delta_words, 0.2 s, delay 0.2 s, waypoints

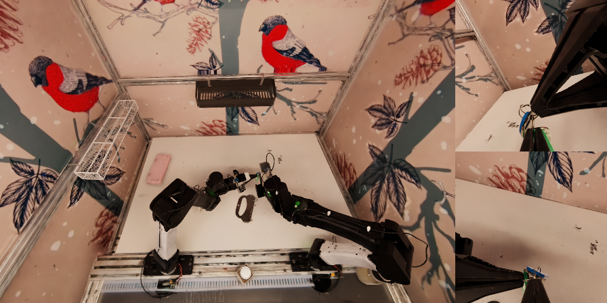R 136 695 427, -22 39 89, 96 -9 28, 2. L 110 716 441, 95 -8 29, 30 39 -87, 1. Camera 899, -1 77 63, 100 2 0

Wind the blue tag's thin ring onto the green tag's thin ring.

R right 1 down 5 near 2 tipnear 19 cw 1 tipright 5 close 2 L down 6 away 2 tipaway 4 tipleft 3 close 1
